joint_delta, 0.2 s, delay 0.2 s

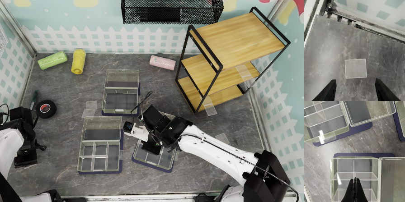R joints 48 93 67 -43 -9 -22, 222 -14 107, 11 36 -92, 95 -31 0, 1. L joints 19 82 47 -54 -25 -90, 181 446 64, -14 41 -90, 94 35 2, 63. Camera -5 -3 863, 47 -5 -88, -2 -100 4

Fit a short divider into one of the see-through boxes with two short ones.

R500500500499500500499 L521532504515509491501
